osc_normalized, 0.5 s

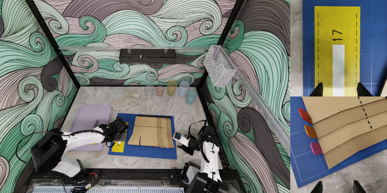R 169 -276 87, 36 51 -78, 90 -41 15, 41. L 237 112 45, 41 -3 -91, -5 -100 1, 44. Camera -127 -68 887, 65 1 -76, 1 -100 0

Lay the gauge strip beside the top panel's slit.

[0.000, 0.000, 0.000, 0.000, 0.000, 0.000, 0.14, 0.010, 0.001, -0.085, 0.000, 0.000, 0.000, 0.11]
